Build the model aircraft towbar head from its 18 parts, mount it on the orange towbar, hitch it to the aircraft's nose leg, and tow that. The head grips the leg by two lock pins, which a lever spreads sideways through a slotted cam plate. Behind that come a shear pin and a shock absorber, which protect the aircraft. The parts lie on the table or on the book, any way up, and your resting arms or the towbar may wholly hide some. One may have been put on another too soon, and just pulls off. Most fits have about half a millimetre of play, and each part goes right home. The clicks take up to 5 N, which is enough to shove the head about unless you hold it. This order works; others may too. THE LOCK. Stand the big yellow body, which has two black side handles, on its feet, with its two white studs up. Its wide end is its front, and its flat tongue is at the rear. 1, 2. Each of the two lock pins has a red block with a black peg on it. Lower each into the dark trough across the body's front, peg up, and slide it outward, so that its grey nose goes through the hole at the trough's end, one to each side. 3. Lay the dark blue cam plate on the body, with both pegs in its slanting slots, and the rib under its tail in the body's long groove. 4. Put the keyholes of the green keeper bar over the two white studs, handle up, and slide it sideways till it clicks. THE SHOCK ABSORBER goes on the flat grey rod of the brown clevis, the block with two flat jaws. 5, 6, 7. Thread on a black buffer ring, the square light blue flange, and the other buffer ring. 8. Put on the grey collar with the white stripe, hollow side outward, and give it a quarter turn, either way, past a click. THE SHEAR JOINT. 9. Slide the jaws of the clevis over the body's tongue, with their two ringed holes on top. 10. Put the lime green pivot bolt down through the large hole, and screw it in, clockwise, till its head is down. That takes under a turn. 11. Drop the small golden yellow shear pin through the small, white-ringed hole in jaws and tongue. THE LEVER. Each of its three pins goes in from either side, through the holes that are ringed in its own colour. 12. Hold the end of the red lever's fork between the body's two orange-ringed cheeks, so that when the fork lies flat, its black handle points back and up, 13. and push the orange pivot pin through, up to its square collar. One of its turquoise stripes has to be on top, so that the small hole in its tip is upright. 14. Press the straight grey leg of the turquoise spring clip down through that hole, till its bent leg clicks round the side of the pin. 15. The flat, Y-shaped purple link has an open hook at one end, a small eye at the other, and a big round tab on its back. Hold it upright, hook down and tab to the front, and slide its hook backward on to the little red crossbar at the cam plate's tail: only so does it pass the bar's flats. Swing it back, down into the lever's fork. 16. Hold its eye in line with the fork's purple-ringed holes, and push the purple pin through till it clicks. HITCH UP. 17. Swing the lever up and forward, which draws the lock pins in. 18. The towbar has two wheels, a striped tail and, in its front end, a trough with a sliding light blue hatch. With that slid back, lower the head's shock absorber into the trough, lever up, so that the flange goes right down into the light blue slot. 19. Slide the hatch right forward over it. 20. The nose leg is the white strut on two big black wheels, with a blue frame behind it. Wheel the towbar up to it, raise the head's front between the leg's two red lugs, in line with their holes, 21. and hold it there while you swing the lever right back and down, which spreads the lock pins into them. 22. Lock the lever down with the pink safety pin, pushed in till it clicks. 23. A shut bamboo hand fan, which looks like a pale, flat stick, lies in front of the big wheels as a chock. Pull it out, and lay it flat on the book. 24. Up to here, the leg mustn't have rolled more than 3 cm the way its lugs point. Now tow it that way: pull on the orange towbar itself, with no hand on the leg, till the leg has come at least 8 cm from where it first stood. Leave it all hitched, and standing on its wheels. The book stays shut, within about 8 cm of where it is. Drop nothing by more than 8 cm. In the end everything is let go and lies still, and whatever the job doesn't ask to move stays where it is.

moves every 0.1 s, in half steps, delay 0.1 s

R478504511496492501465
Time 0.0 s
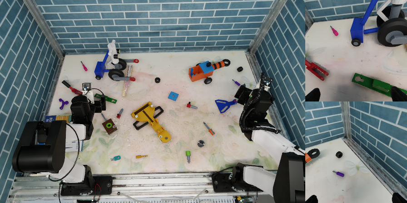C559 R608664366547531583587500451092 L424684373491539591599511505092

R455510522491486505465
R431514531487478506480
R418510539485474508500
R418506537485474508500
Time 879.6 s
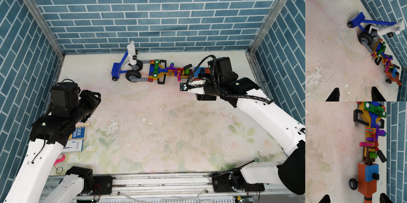C559 R542658365474576560503439579061 L443646345516564576560433544042

R504484503
R503484505
R501484504
R501484504
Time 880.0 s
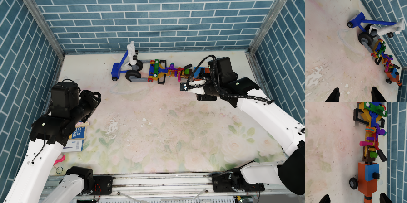C559 R542658366475575561504438578061 L443646345516564576560433544042

R500490502
R502496502
hold
hold
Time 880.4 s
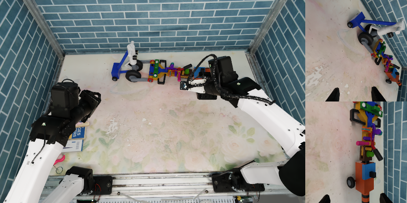C559 R542656366475574562504437577061 L443646345516564576560433544042

hold
hold
hold
hold
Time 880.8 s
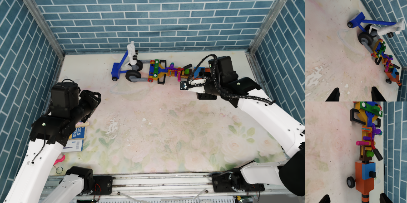C559 R542656366475574562504437577061 L443646345516564576560433544042

hold
hold
hold
hold
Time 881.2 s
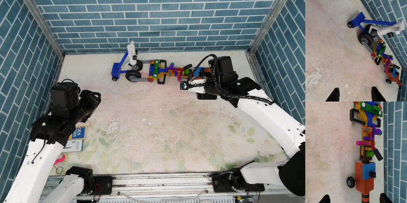C559 R542656366475574562504437577061 L443646345516564576560433544042

hold
hold
hold
hold
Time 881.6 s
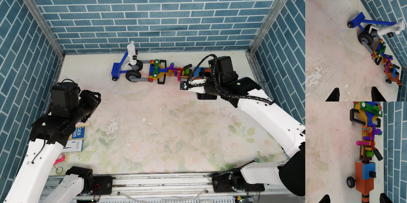C559 R542656366475574562504437577061 L443646345516564576560433544042

done
